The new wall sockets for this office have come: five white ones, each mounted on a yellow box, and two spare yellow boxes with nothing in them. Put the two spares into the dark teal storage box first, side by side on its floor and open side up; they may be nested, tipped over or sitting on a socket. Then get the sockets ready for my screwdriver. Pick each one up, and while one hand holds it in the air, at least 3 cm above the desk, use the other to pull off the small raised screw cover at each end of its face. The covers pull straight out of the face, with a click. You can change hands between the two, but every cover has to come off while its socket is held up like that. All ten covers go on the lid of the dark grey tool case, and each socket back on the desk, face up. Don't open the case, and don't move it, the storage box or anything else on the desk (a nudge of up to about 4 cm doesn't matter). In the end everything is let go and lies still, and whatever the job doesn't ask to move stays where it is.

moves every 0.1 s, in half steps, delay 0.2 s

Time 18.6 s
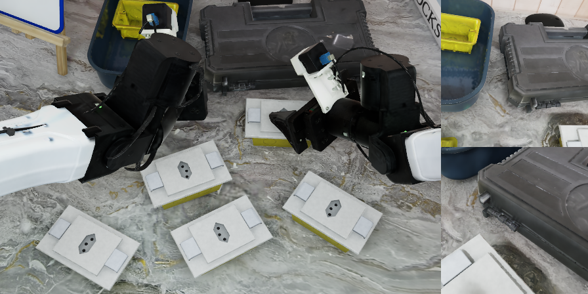C557 R524665382439548562570497571085 L485644376518550585598481491026

R441506489493470495500 L499448439519486476505
R439510486493468495500 L496450436519486476505
R426508489493464495500 L495454419521486475500
R441508489493470495500 L496454436518488478500
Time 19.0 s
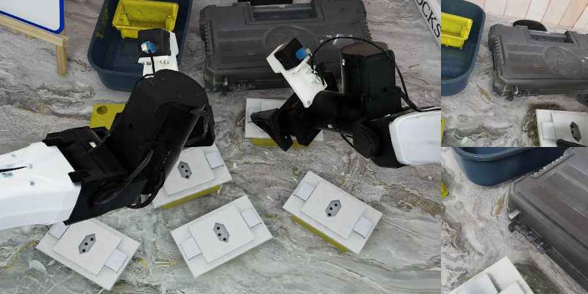C557 R515665382432550553560497580085 L488640364521543588596473490031

R442508486493470495500 L493452438516486476500
R439508486492468494500 L490454435516484476500
R426508486492462494500 L492456418518484475500
R443510485492470496500 L489462439515486480500
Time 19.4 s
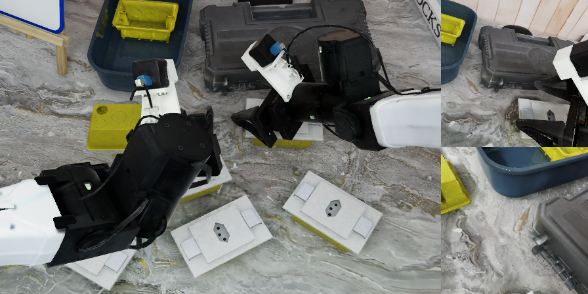C557 R506664383426552543549496587085 L491636353524535591593466489031

R439512480491466495500 L481464448513484479500
R430514478489460493500 L479464450513482479500
R431510482491462495500 L480468451513486481500
R427508478491460495500 L482472460510488484505
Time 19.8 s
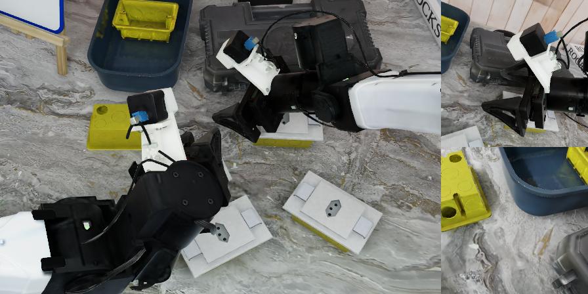C557 R497664384422554532535497593085 L493633343525528593591459488031

R437514471489464493500 L475478479508486488505
R438514476489464493500 L476480484507488489500
R451516473489470493500 L479484484506490492500
R461516472488474495495 L480486488505492493500
